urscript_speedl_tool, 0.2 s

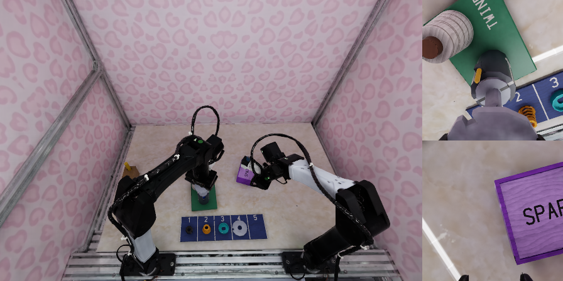R 186 791 421, -37 91 19, 54 4 84, 37. L -43 720 367, -1 100 -1, 90 0 -43, 61. Camera 884, -1 77 64, 100 1 0

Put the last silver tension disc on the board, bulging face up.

speedl(in_tool([0.025, 0.113, -0.005, 0.08, 0.27, -0.13]), a=5) # right
rq_move(155) # right
speedl(in_tool([0.006, 0.004, -0.040, 0.00, 0.01, 0.00]), a=5) # left
rq_move(100) # left
